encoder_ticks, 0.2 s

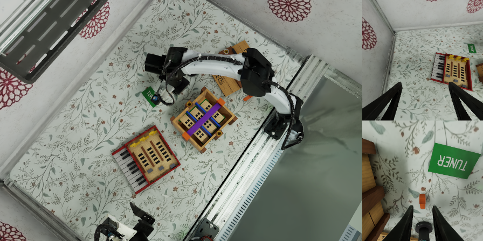R joints 20 135 115 -70 -4 -64, 428 -129 45, 1 7 -100, 100 -9 0, 35. L joints 14 50 49 -41 14 13, 270 330 227, 76 -7 -64, -10 -100 -1, 89. Camera 219 106 985, 11 -15 -98, -81 -59 0
2281,3586,3355,1253,1998,1320,35,2210,2615,2600,1582,2213,2196,89

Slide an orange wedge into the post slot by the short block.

2283,3589,3340,1269,1997,1313,36,2210,2615,2600,1582,2213,2196,89
